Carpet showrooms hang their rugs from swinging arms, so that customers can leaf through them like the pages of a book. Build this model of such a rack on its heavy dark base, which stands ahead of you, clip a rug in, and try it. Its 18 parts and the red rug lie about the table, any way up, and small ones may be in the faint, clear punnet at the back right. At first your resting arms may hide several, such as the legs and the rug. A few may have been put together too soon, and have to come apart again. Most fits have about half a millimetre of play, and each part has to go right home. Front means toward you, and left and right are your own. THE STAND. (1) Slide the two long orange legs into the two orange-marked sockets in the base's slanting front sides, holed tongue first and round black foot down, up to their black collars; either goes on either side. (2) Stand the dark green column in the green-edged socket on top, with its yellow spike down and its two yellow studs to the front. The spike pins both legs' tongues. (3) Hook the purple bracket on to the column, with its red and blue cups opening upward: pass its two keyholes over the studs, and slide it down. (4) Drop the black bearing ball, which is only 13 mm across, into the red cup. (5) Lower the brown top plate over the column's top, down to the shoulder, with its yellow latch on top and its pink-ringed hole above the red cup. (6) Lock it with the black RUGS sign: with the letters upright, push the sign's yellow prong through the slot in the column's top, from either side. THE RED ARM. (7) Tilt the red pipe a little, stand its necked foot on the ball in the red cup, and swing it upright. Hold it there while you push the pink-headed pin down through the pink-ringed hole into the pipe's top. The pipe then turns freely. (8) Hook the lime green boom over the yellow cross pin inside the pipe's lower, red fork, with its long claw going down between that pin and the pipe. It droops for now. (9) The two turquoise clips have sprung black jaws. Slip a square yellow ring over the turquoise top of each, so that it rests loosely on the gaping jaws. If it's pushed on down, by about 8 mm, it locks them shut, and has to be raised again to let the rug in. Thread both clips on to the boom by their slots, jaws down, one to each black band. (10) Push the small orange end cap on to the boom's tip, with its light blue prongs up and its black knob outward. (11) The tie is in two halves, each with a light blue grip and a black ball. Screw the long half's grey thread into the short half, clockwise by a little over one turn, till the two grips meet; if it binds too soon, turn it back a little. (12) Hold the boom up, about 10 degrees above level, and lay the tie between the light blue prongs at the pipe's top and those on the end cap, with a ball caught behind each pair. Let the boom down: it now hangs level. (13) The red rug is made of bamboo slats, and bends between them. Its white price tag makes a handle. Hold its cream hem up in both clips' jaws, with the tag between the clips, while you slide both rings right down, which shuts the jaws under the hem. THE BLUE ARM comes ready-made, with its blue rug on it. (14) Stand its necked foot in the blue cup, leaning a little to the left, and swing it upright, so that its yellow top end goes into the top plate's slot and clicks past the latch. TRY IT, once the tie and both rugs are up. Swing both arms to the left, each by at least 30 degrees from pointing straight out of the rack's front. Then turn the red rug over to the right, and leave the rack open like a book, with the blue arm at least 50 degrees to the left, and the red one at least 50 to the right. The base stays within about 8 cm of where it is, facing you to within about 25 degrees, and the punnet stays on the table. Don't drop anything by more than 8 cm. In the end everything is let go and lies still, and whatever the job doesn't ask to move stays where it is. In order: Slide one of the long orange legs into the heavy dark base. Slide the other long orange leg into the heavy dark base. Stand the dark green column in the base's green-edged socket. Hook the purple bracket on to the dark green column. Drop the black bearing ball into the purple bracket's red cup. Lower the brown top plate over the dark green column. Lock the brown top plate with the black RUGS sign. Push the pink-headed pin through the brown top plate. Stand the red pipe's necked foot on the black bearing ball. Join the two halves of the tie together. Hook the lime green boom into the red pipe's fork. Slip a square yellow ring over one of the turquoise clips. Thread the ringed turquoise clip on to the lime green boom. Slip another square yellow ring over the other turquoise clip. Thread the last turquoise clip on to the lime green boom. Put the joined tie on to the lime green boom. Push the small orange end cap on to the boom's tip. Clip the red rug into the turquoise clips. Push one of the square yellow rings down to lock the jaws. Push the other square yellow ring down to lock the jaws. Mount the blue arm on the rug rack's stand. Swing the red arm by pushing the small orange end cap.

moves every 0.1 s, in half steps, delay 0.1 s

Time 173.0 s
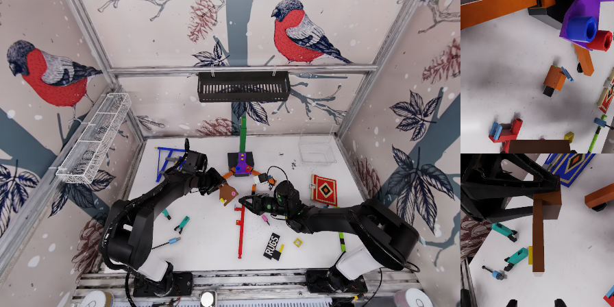C549 R507684348411531533545569556022 L489687368559574534568433529034

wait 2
R482508510
R466516518
R453520523501500498500
R453522523
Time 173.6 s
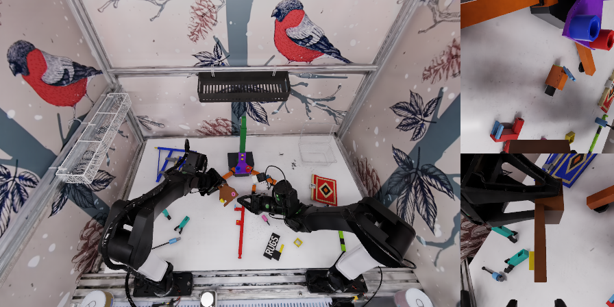C549 R505685349411532532545569556022 L489687367558574534568433529034

R466514518
R470508517
R473508516
R474508514
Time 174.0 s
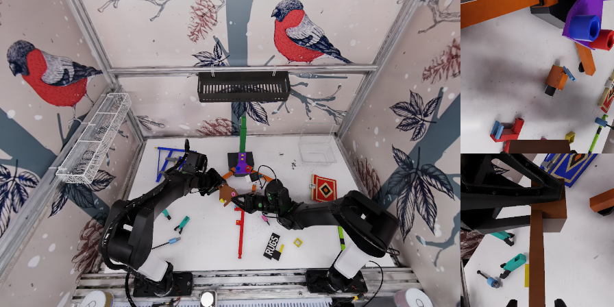C549 R500687351411533532546569556022 L489687367558574534568433529034

R477508512
R480510511
R478510510
R481512509
